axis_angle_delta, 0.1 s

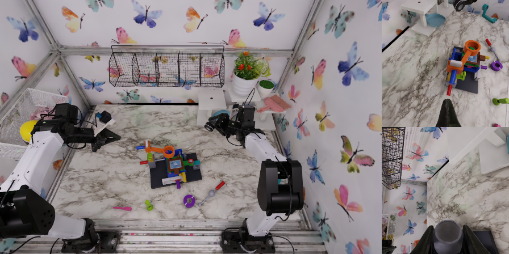R 453 -185 216, 63 64 -43, -5 -52 -85, 36. L 319 215 270, 35 -74 -58, -90 -43 1, 0. Camera -125 -75 881, 63 -1 -77, 0 -100 1

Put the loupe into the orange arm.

right position: -1.6 2.2 0.1; rotation: 0.56 0.82 0.08 25.3; gripper: 0.0
left position: 1.6 -0.9 0.6; rotation: 0.01 -0.93 -0.36 4.6; gripper: 1.3
